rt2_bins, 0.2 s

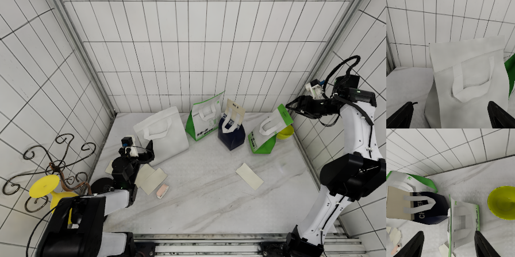R 494 -383 290, 62 42 -67, 6 -87 -49, 63. L 390 291 178, 99 -7 -7, -7 -99 12, 89. Camera -50 59 803, 64 0 -77, 0 -100 0

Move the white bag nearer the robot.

0 128 128 128 128 128 128 86 128 128 128 128 128 128 10
